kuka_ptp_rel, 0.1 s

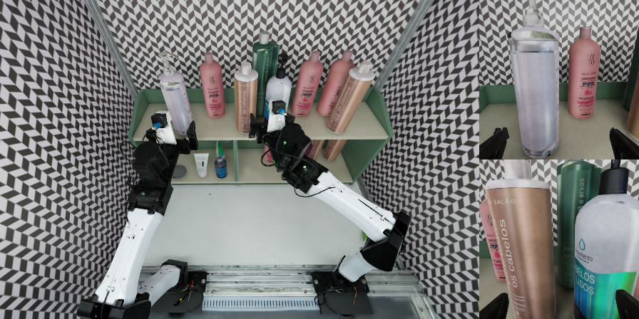R joints 46 93 97 4 35 -5, 406 -15 492, 98 20 9, 20 -98 0, 93. L joints -9 61 72 -4 -4 0, 361 264 492, 99 -8 12, -8 -100 1, 94. Camera -110 65 899, 63 1 -78, 0 -100 -1

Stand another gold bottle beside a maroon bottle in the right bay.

R: PTP_REL {A1 0.94, A2 0.56, A3 0.38, A4 0.65, A5 0.86, A6 -0.35}
R: GRIP(94.3)
L: GRIP(94.4)
